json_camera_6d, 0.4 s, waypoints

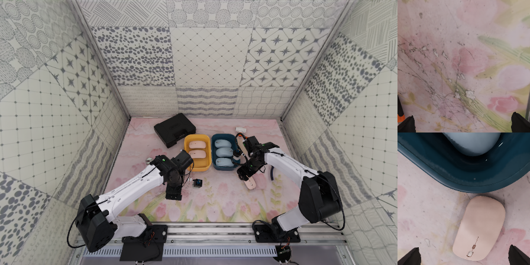R 253 218 859, -10 59 80, 78 -45 44, 84. L -94 254 755, 8 55 83, -9 83 -54, 92. Camera 883, 1 -63 -78
{"right": {"position": [0.253, 0.218, 0.859], "rotation": [-0.623, -0.664, 0.414, 0.776, -0.454, 0.438], "gripper": 0.084}, "left": {"position": [-0.094, 0.254, 0.755], "rotation": [0.993, 0.032, -0.117, -0.091, 0.834, -0.544], "gripper": 0.092}}

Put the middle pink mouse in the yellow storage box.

{"right": {"position": [0.281, 0.238, 0.867], "rotation": [-0.371, -0.805, 0.463, 0.926, -0.284, 0.249], "gripper": 0.084}, "left": {"position": [-0.094, 0.254, 0.755], "rotation": [0.993, 0.032, -0.118, -0.091, 0.834, -0.544], "gripper": 0.093}}
